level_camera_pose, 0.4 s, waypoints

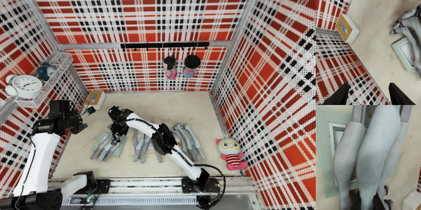R -288 798 413, -49 87 -7, -87 -48 15, 17. L -436 613 400, -16 79 59, 57 56 -60, 59. Camera 876, -1 77 64, 100 2 0
R428700353451587493413452515017 L391653350484579559557556440059

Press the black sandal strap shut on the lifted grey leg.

R429700354452587494413453517031 L393662348492588548564541435060
